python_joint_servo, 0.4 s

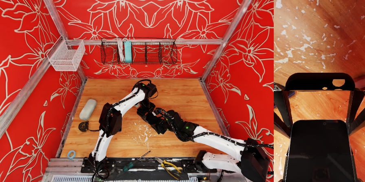R joints 47 68 37 -12 0 1, 231 -55 119, 51 54 -67, 72 -69 -1, 75. L joints -41 124 115 -82 15 -88, 281 -3 118, -18 -20 -96, 73 -68 1, 71. Camera -135 69 879, 64 0 -77, 0 -100 0
right.servo_j([0.826, 1.180, 0.646, -0.203, 0.002, 0.015])
right.gripper.move(0.075)
left.servo_j([-0.716, 2.168, 2.011, -1.437, 0.265, -1.539])
left.gripper.move(0.071)

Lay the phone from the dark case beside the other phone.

right.servo_j([0.824, 1.164, 0.595, -0.174, -0.003, 0.005])
right.gripper.move(0.034)
left.servo_j([-0.708, 2.169, 2.039, -1.463, 0.272, -1.530])
left.gripper.move(0.062)
